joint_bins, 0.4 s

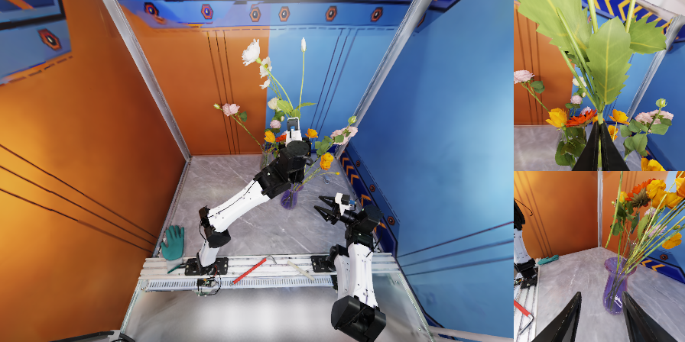R joints -27 30 19 8 -82 -1, 198 -219 252, 57 82 -1, 82 -57 1, 56. L joints -64 113 137 -18 -53 -9, 333 -88 525, 98 -19 7, -20 -95 23, 4. Camera -133 59 878, 64 -1 -77, -2 -100 -1

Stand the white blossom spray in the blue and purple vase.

128 128 128 128 128 128 152 126 134 128 144 129 133 0
